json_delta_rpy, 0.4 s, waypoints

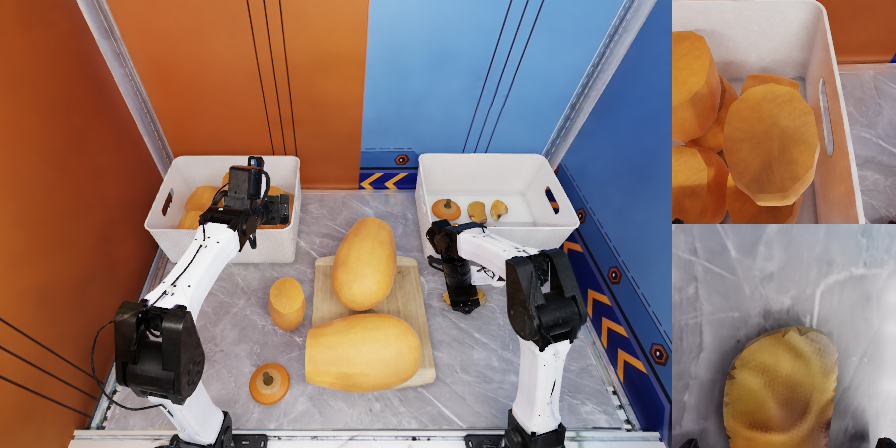R 354 -269 17, -2 -34 -94, -100 -1 3, 85. L 485 234 231, 79 -4 -61, -5 -100 0, 93. Camera -129 57 873, 65 1 -76, 0 -100 -1

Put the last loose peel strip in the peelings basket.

{"right": {"position": {"x": 4.3, "y": -2.5, "z": -8.9}, "rotation": {"roll": 0.1, "pitch": -1.1, "yaw": 0.7}, "grip": 0.48}, "left": {"position": {"x": -91.8, "y": -13.9, "z": -34.7}, "rotation": {"roll": -0.7, "pitch": 14.1, "yaw": 11.7}, "grip": 1.00}}
